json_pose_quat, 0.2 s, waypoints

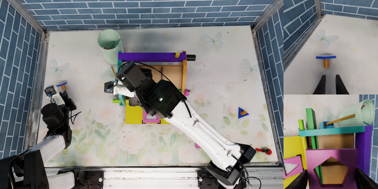R 360 50 247, 47 24 -85, 88 -7 46, 76. L 376 400 68, 85 25 -45, 29 -96 1, 17. Camera 154 18 868, 26 2 -97, -1 -100 -2
{"right": {"position": [0.360, 0.050, 0.247], "rotation": [0.081, 0.685, 0.675, 0.261], "gripper": 0.076}, "left": {"position": [0.376, 0.400, 0.068], "rotation": [0.073, -0.844, -0.125, -0.517], "gripper": 0.017}}

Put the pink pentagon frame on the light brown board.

{"right": {"position": [0.379, 0.067, 0.249], "rotation": [0.100, 0.661, 0.688, 0.283], "gripper": 0.035}, "left": {"position": [0.369, 0.404, 0.058], "rotation": [0.081, -0.846, -0.136, -0.510], "gripper": 0.018}}
